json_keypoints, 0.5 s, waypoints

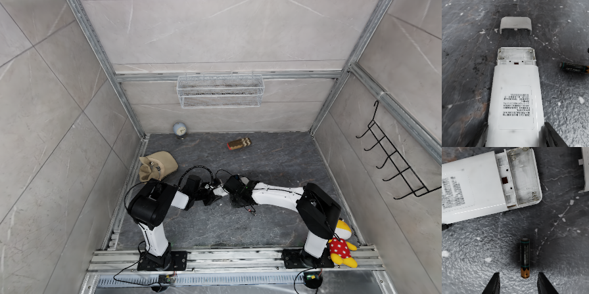R 249 -30 38, 28 8 -96, 21 -98 -2, 36. L 305 74 17, 33 -75 -58, -91 -41 0, 53. Camera -105 55 907, 63 0 -78, -1 -100 -1
{"right": {"points": [214.9, -39.6, 152.6, 243.1, -2.6, 38.4, 254.7, -57.8, 37.3]}, "left": {"points": [265.4, 163.7, 86.2, 272.0, 59.5, 16.8, 338.6, 89.0, 17.0]}}

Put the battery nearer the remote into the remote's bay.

{"right": {"points": [214.3, -41.9, 133.7, 239.2, -9.2, 17.6, 250.6, -63.7, 18.0]}, "left": {"points": [266.8, 162.9, 87.4, 279.1, 61.7, 17.4, 333.6, 86.0, 17.3]}}
